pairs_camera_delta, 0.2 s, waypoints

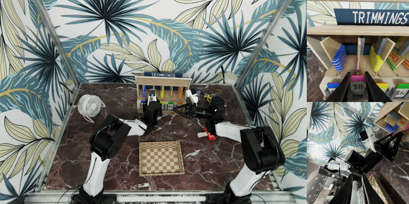R 108 37 812, -99 -12 7, 4 24 97, 19. L -3 -19 979, 4 -63 78, 100 3 -3, 31. Camera 879, 2 -62 -78

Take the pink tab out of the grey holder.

R: grip=+1 | L: position x=-1 y=-14 z=-18 rotation rx=+1.8 ry=+1.3 rz=-1.0 grip=-2
